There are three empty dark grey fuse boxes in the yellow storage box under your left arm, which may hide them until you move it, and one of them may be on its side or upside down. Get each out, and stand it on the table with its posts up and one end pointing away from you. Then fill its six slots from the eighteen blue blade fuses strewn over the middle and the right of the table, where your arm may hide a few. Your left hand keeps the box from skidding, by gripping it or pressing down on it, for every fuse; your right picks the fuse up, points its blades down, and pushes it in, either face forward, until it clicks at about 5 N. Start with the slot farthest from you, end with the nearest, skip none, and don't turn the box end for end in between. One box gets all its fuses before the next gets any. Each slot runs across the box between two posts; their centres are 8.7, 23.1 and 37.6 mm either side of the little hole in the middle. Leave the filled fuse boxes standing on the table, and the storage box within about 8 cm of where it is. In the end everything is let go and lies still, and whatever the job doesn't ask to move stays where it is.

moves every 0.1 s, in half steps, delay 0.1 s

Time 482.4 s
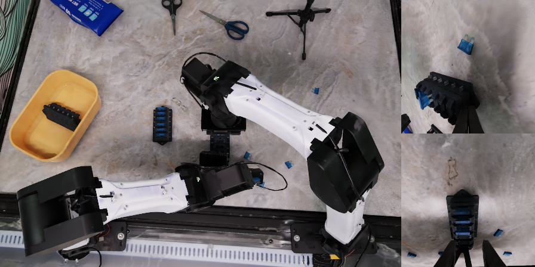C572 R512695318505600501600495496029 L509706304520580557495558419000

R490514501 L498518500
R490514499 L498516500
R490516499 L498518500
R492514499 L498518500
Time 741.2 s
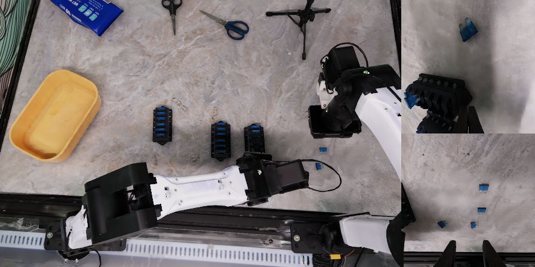C572 R571687312505600499600495500030 L533705299515589543494544411000

hold
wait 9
R484500502 L500502502
R470500503 L501502506502498500500
R444504508 L501502508
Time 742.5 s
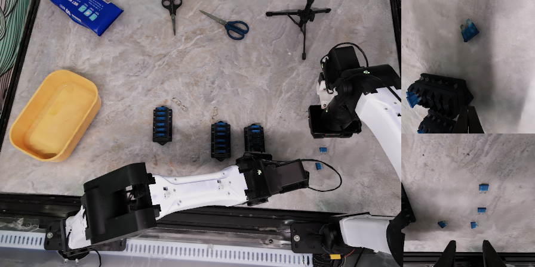C572 R570687313505600500600495500030 L533704299516589543494545411000

R423510510 L503502512504498498500
R419516510 L503502514506498497500
R417524512496506498500 L503504514506498497500
R417528514496508498500 L501506514
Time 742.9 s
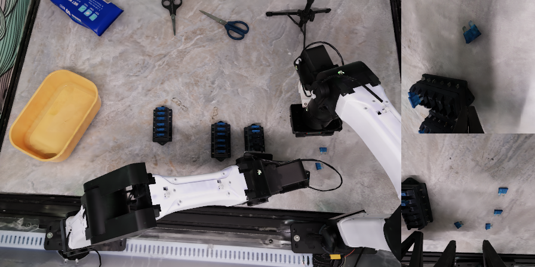C572 R559686314505600501600495503029 L533704299516588544495546411000

R411530517498508500500 L499510514
R435526514498508500500 L497510512504496502500
R437528514498508500500 L495514513
R431530517498508498500 L495518509
